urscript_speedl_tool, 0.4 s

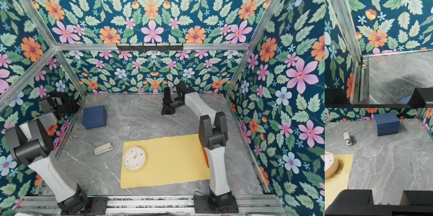R 2 699 520, -85 53 0, 1 1 100, 10. L -575 710 581, 8 42 91, 99 2 -10, 37. Camera 806, 0 78 63, 100 0 0

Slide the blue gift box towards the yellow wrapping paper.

speedl(in_tool([0.000, 0.000, 0.000, 0.00, 0.00, 0.00]), a=5) # right
rq_move(221) # right
speedl(in_tool([-0.099, -0.007, 0.052, 0.02, -0.02, -0.10]), a=5) # left
rq_move(126) # left
